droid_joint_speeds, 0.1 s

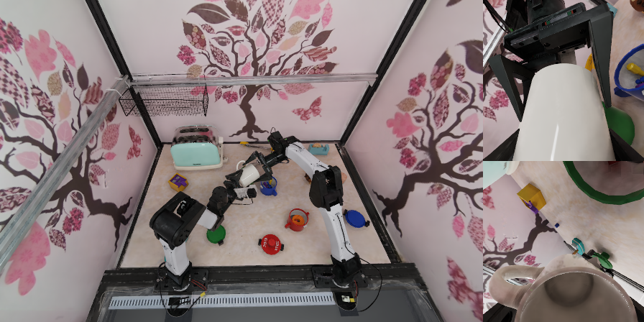R joints 23 138 128 -68 -62 54, 404 22 157, -25 85 -46, -53 -51 -67, 94. L joints -33 104 30 71 2 62, 376 56 146, 82 -56 -4, -29 -36 -89, 75. Camera -139 68 879, 65 0 -76, -2 -100 -1

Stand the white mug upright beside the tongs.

[0.00, 0.00, 0.00, 0.00, 0.00, -0.01, 0.06, 0.00, 0.00, 0.00, 0.00, 0.03, 0.03, 0.65]
